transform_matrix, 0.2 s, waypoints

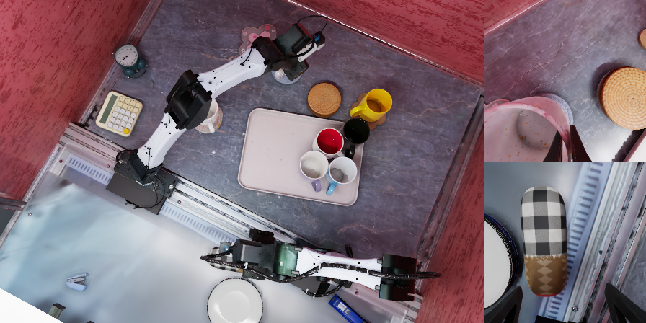R -71 -94 93, -13 29 -95, 96 29 -4, 88. L 511 22 113, 45 -30 -84, -56 -83 0, 10. Camera -53 -59 1299, 17 9 -98, 44 -90 0
right matrix: -0.263 0.957 -0.125 -0.071 0.911 0.289 0.294 -0.094 0.317 -0.037 -0.948 0.093; gripper: 0.088
left matrix: 0.699 -0.557 0.448 0.511 -0.468 -0.831 -0.303 0.022 0.541 0.002 -0.841 0.113; gripper: 0.010

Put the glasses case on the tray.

right matrix: -0.237 0.959 -0.156 -0.107 0.885 0.279 0.373 -0.066 0.401 -0.049 -0.915 0.098; gripper: 0.089
left matrix: 0.699 -0.558 0.448 0.511 -0.469 -0.830 -0.302 0.022 0.540 0.001 -0.842 0.113; gripper: 0.002
